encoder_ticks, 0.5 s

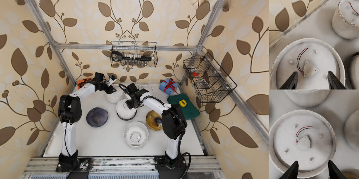R joints 34 108 87 -45 0 -1, 375 -55 131, 34 23 -91, 57 -82 1, 53. L joints -13 128 106 -29 26 27, 545 103 129, 45 -56 -69, -77 -64 1, 54. Camera -117 -52 863, 66 -3 -75, -3 -100 2
2430,3277,3042,1534,2052,2036,53,1900,3503,3258,1722,2349,2357,54

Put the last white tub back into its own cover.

2466,3279,3044,1559,2055,2049,54,1903,3489,3273,1711,2352,2359,54
